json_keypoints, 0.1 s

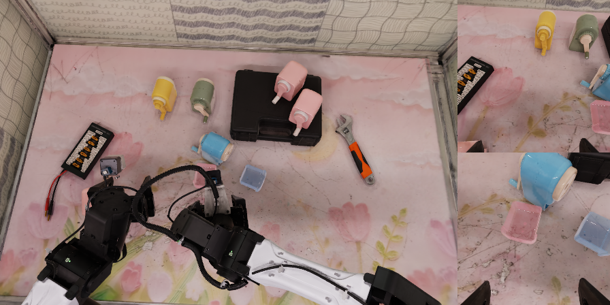R 260 58 101, 66 14 -74, 19 -98 -1, 76. L 283 242 156, 81 3 -58, 6 -100 2, 77. Camera 77 22 911, 35 1 -94, 5 -100 0
{"right": {"points": [180.2, 41.5, 189.3, 250.8, 104.9, 101.7, 268.9, 11.0, 100.4]}, "left": {"points": [185.8, 238.2, 225.6, 286.0, 193.8, 156.9, 280.6, 290.5, 154.8]}}

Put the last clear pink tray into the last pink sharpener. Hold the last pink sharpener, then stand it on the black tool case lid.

{"right": {"points": [208.7, 70.9, 171.1, 289.6, 121.0, 83.9, 293.0, 25.6, 84.4]}, "left": {"points": [163.7, 274.5, 216.2, 262.4, 235.8, 142.1, 252.9, 331.9, 142.2]}}
